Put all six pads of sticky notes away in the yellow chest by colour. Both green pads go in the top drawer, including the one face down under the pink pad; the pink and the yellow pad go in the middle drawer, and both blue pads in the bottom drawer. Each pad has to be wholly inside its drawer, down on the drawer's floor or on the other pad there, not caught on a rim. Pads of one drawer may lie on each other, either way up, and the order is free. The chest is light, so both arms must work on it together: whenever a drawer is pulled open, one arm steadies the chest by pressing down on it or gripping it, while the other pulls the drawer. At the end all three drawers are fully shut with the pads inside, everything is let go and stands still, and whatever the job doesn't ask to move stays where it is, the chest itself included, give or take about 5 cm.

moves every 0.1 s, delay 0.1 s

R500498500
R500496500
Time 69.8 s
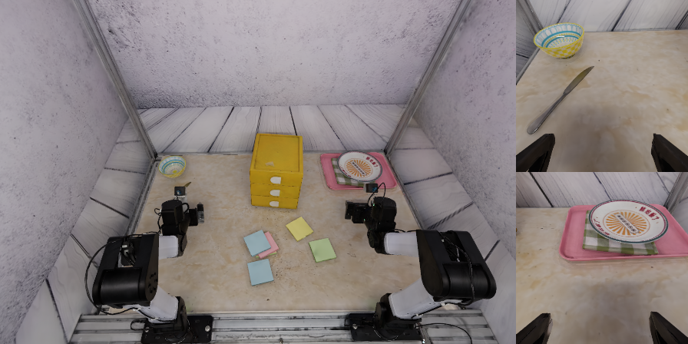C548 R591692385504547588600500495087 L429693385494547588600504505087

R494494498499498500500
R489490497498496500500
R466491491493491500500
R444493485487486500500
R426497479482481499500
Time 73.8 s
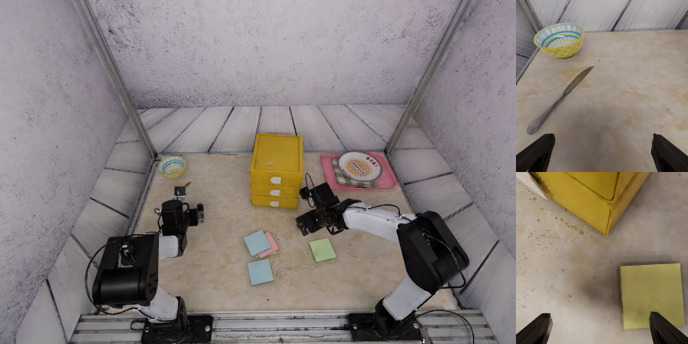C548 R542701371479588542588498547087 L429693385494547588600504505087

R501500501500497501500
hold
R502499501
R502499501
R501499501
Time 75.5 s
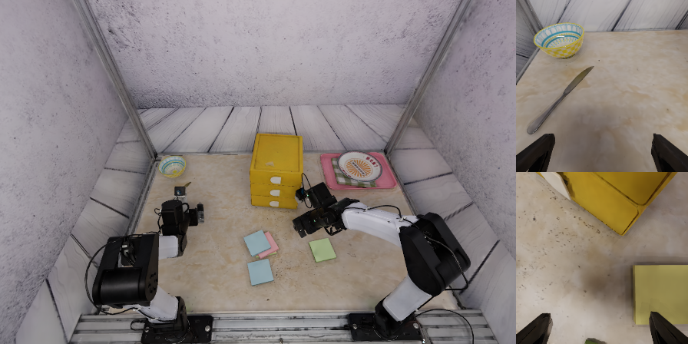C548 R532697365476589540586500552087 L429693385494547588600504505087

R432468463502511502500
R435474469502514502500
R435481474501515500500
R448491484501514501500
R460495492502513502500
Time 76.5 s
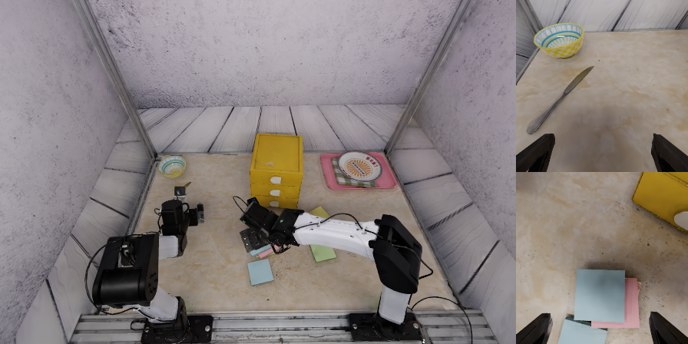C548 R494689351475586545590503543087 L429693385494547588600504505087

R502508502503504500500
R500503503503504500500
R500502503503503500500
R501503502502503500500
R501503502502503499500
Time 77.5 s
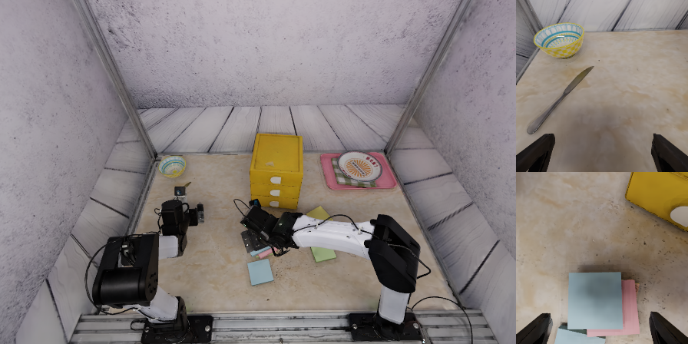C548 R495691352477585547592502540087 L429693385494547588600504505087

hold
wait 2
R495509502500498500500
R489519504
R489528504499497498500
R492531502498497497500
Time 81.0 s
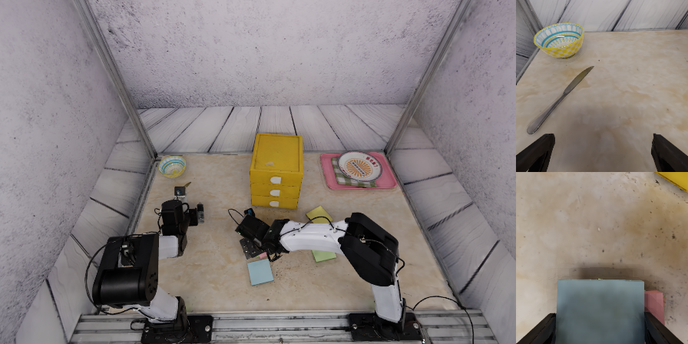C548 R493705352481588543590498543074 L429693385494547588600504505087

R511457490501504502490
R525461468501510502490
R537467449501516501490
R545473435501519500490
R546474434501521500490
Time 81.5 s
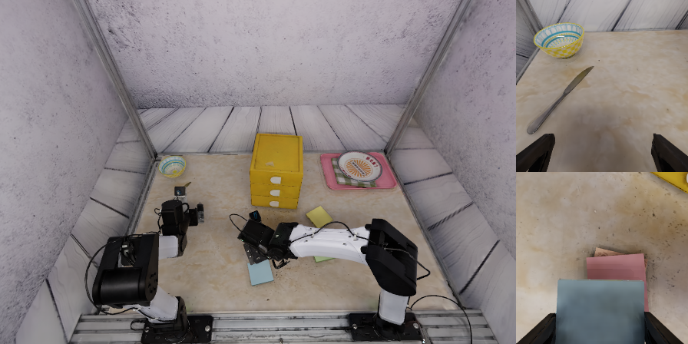C548 R500695336485589543593498537074 L429693385494547588600504505087

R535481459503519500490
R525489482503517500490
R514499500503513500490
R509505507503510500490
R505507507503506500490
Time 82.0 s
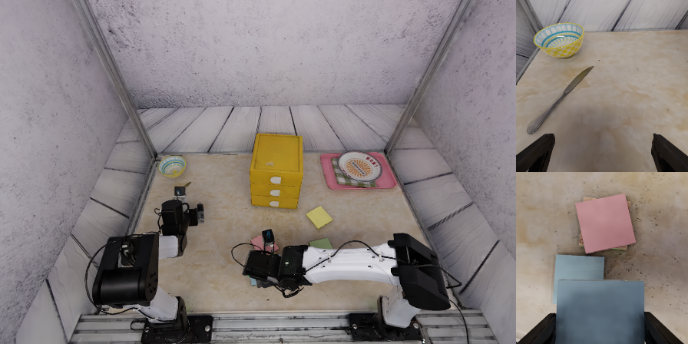C548 R506693324490589545597499524074 L429693385494547588600504505087

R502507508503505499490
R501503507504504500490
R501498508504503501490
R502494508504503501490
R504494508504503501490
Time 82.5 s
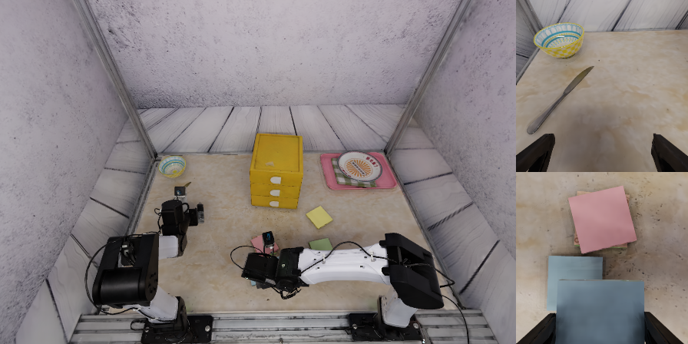C548 R505696324491589545597498523074 L429693385494547588600504505087

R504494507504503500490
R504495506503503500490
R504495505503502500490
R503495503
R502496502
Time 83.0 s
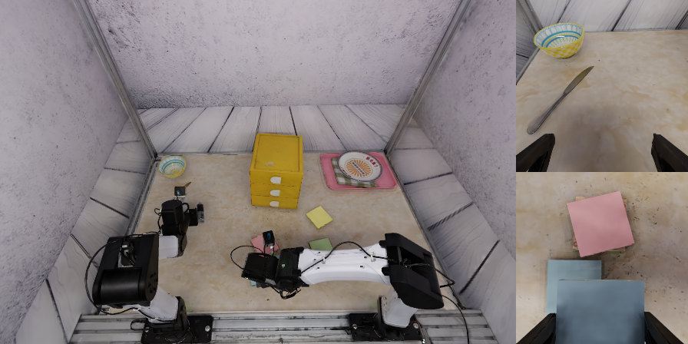C548 R506696325492588548598497521074 L429693385494547588600504505087

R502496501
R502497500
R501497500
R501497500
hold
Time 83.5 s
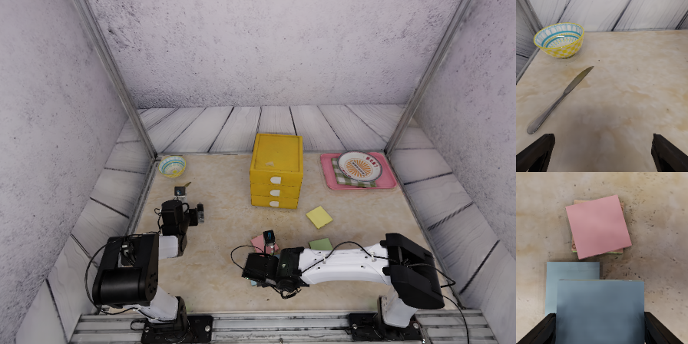C548 R506695326492587548598497521074 L429693385494547588600504505087

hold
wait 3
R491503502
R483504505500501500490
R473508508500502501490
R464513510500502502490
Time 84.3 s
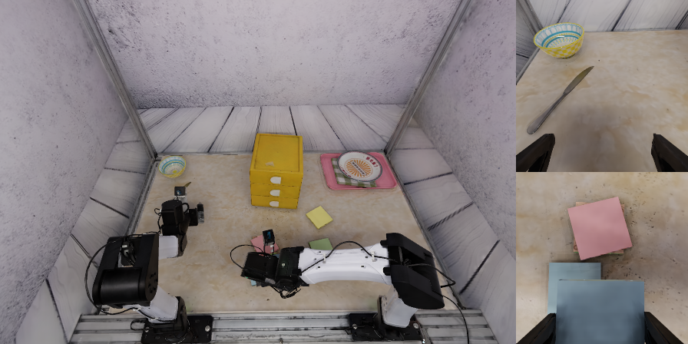C548 R503695326492587548598498521074 L429693385494547588600504505087

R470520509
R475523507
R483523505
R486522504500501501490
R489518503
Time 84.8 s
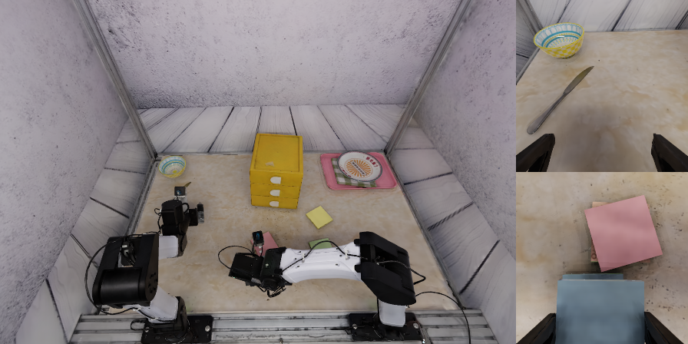C548 R497702328493587548598497520074 L429693385494547588600504505087

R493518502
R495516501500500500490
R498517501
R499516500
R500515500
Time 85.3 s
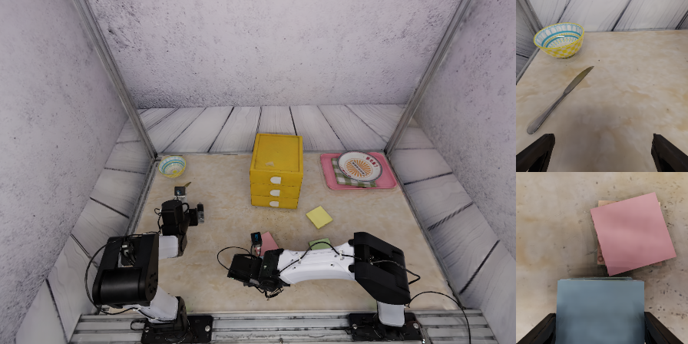C548 R496704328492587549598499519074 L429693385494547588600504505087

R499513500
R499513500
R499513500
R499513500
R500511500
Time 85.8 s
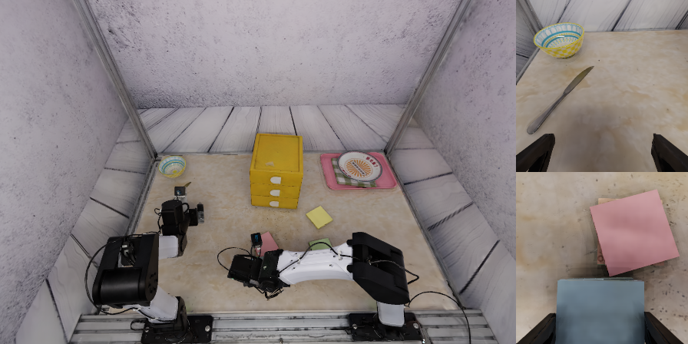C548 R495706328492587548598498520074 L429693385494547588600504505087

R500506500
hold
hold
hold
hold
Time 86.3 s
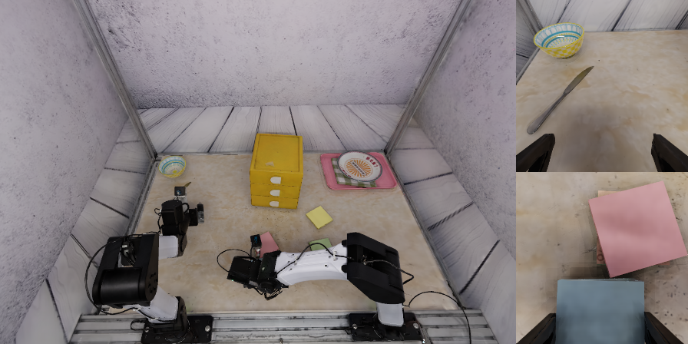C548 R495707328493587548598497520074 L429693385494547588600504505087

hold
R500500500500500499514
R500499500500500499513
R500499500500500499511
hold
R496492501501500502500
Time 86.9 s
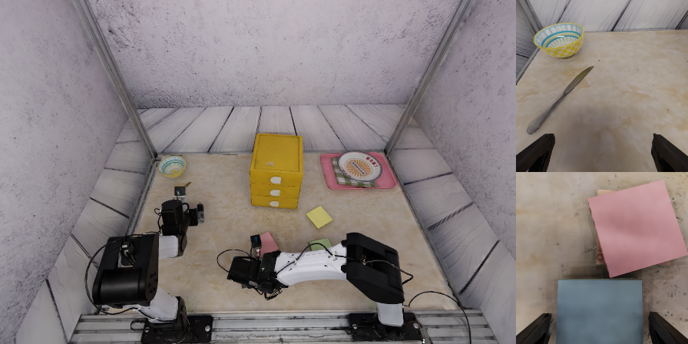C548 R496708328493587548598497520085 L429693385494547588600504505087

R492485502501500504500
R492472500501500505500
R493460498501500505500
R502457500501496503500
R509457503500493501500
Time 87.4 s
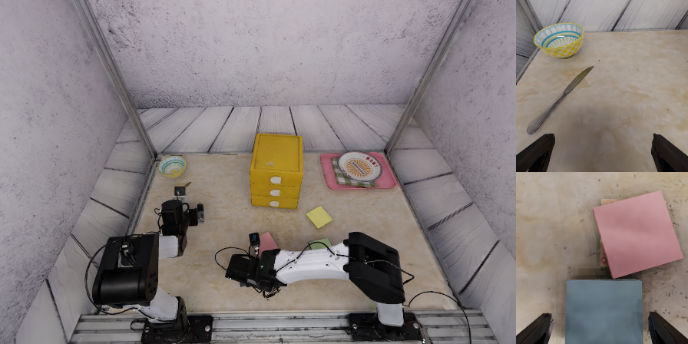C548 R494702329492587549598498519085 L429693385494547588600504505087

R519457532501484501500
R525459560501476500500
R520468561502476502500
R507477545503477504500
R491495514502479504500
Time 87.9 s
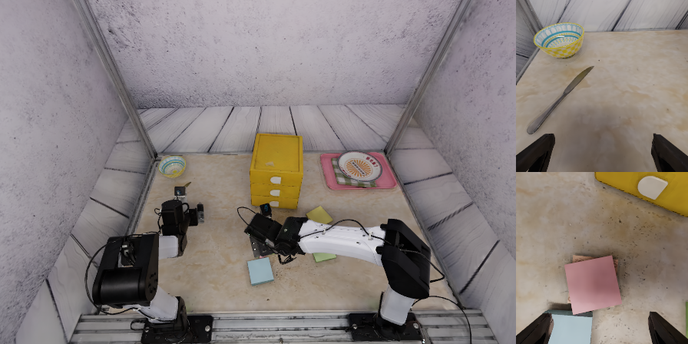C548 R505689351486586549595498530085 L429693385494547588600504505087

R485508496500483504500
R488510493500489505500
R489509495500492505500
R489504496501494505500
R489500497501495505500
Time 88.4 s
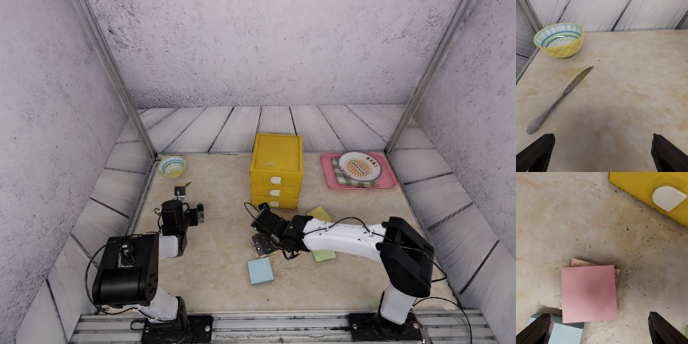C548 R504694350480586547591498541085 L429693385494547588600504505087

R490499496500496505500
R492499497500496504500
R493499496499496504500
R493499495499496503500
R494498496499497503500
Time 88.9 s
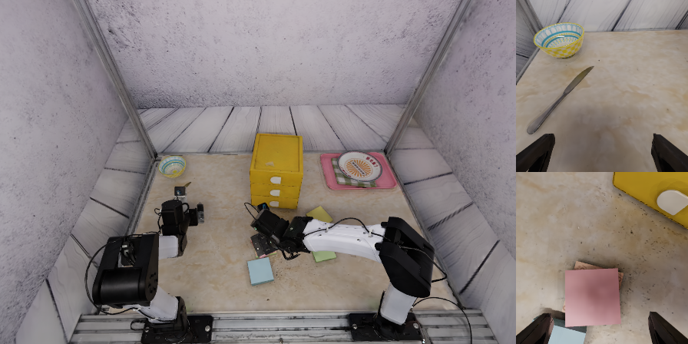C548 R503694350478586547590500543085 L429693385494547588600504505087

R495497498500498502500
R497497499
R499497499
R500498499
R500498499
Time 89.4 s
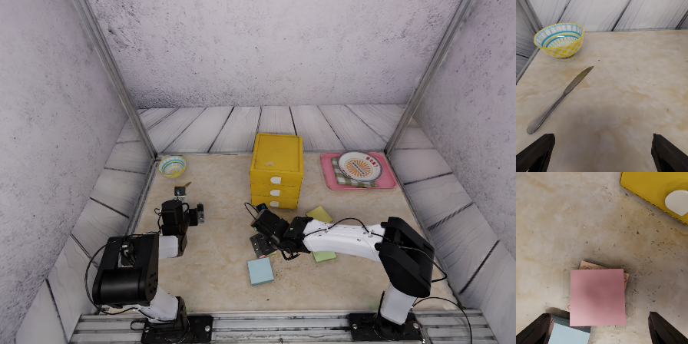C548 R502694350476585546590501544085 L429693385494547588600504505087

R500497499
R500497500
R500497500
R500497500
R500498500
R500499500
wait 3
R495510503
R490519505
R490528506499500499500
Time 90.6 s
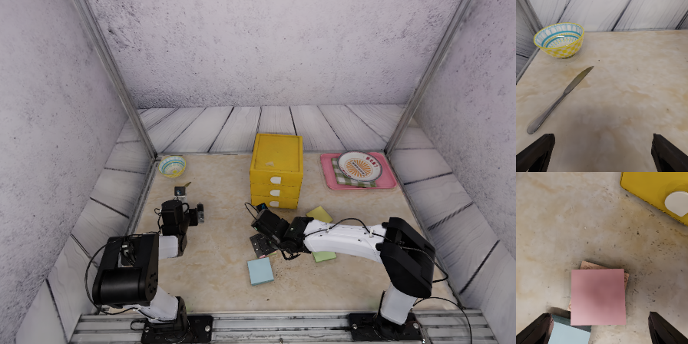C548 R501693350475585547590502544085 L429693385494547588600504505087

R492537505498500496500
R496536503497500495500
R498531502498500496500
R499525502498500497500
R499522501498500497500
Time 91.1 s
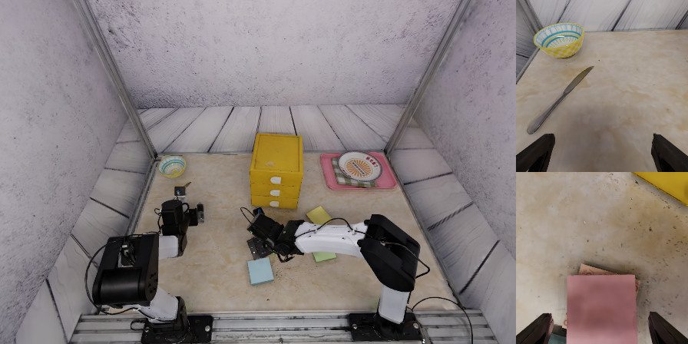C548 R499702351477586545590500544085 L429693385494547588600504505087

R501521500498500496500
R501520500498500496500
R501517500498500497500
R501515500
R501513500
